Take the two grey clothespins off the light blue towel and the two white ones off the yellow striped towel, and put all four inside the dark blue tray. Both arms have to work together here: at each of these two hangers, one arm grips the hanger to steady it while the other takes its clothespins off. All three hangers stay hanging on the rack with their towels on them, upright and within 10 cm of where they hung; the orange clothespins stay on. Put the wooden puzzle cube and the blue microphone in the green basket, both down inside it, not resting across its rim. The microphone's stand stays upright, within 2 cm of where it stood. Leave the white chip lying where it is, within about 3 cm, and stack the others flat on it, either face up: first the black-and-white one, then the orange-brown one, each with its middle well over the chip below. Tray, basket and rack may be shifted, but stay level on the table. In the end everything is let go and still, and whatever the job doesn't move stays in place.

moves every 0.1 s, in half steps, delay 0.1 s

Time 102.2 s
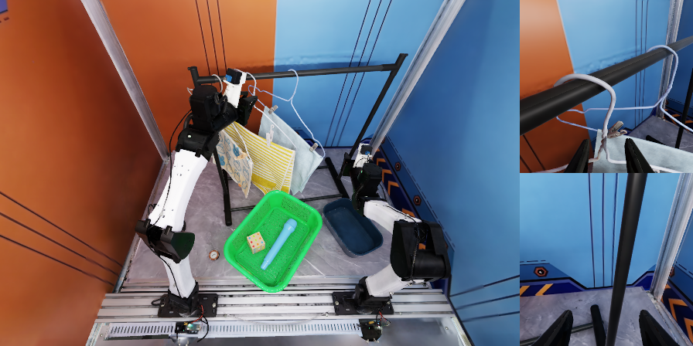C550 R596657407514505599599498486059 L493590405559500581580510441033

R482388479518510500500 L511520524495498505500
R479386478518508500500 L511518524497498505500
R477388478517508503500 L511518524
R477392476516508501500 L511514522
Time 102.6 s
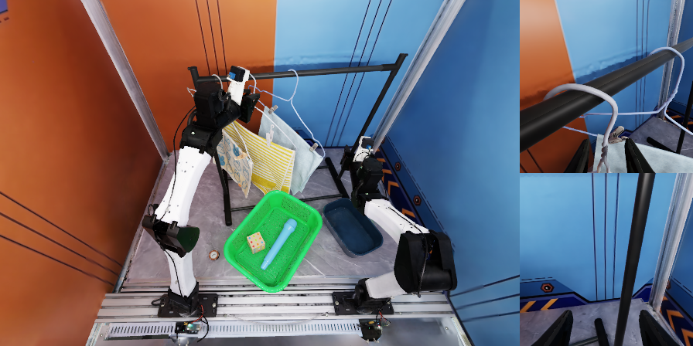C550 R592644404516499599599499484059 L495590408559500581580510441033

R474390473516506501500 L505514517
R474392471516506501500 L502516512
R474396471515506501500 L500518508
R467396468515504501500 L500516508497498505468
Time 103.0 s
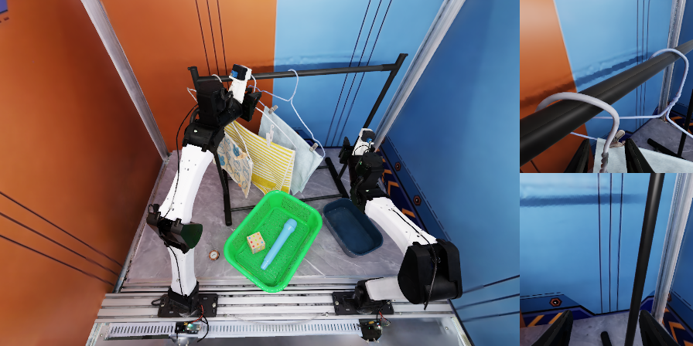C550 R586631401517492598599500483059 L496589410559500581580510441033

R464398464513504502500 L500516508497498505468
R464404464513504502500 L500516508497498505487
R460408461511504502496 L502518510
R455414458510502500500 L502518508
